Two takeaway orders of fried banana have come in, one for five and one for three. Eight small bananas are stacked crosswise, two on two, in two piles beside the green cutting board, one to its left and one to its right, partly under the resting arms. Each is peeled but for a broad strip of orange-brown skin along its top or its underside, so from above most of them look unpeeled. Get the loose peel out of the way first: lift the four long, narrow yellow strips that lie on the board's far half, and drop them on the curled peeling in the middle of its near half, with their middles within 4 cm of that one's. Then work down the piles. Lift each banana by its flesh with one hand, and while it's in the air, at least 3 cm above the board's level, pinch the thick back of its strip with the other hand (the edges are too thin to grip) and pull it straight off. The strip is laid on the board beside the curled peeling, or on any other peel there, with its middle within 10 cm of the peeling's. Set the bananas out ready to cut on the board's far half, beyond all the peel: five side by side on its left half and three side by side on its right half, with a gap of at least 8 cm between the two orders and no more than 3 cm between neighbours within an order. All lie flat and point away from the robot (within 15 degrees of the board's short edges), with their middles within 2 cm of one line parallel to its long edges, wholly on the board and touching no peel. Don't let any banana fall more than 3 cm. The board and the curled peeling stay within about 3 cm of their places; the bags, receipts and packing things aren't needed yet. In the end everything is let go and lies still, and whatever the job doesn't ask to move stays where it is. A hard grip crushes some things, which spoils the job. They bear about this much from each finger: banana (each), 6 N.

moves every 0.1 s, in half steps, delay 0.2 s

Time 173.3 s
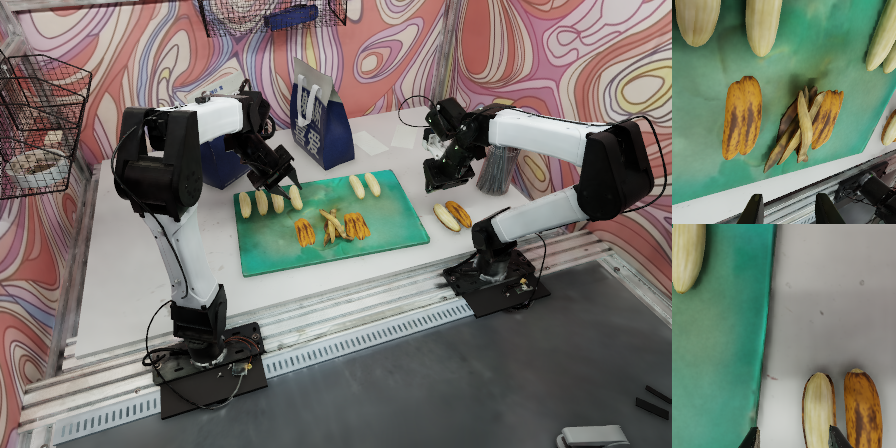C542 R560654450488591540595500530039 L475646437549585517575449542030

R520506473496488500500 L503484527514496483500
R517508475496488500500 L504484525515496486500
R514506476496490500500 L504484525514496487500
R511506476496490500500 L503484523514496487500
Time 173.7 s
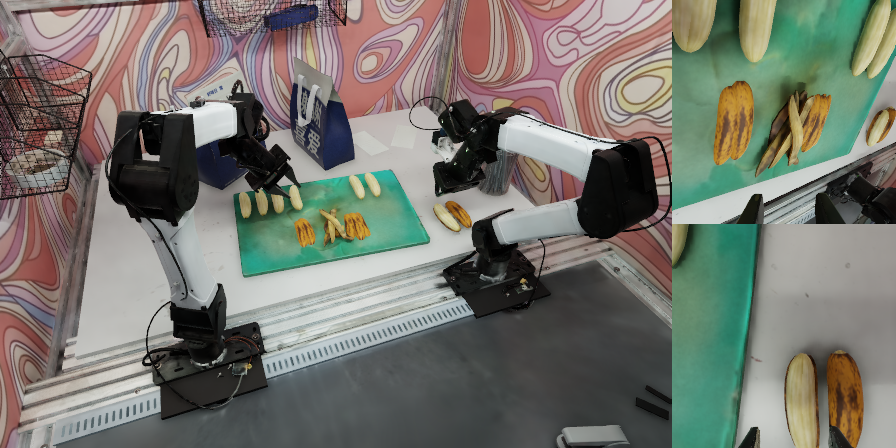C542 R565655447488591539595499532039 L475645439553582522570443542030

R512506479497490501500 L502484524512496486500
R509506480497492501500 L501486522511498488500
R505506484497492501500 L504486521510500490500
R498504487497492501500 L505488519511500493500
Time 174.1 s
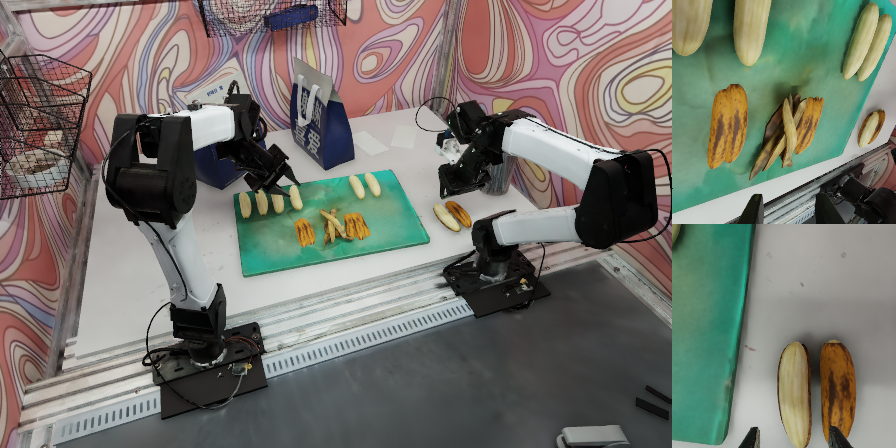C542 R567655445487591539594499533039 L474645439555580524568440542030

R497504489497494501500 L503488518511500493500
R498504492497494501500 L503490515507500495500
R498504492 L500492512505500496500
R497504494 L500496507
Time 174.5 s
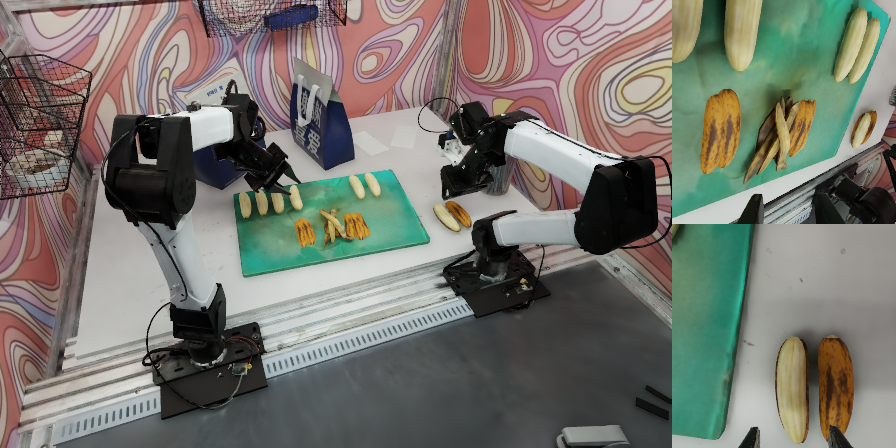C542 R567655444487591539594499534039 L475644441557577527566437540030

R499502495 L501498505
hold
hold
hold
